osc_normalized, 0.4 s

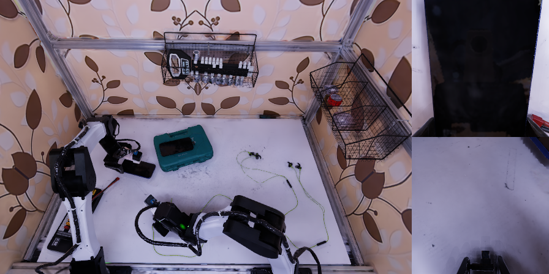R 210 140 26, 48 63 -61, 81 -58 3, 17. L 425 309 39, -5 -19 -98, -97 24 0, 71. Camera -118 -47 890, 64 0 -77, 1 -100 0

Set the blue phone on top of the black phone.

[0.268, -0.023, 0.030, 0.032, -0.012, 0.102, 1.00, 0.003, -0.006, -0.029, -0.008, 0.002, -0.115, 0.34]
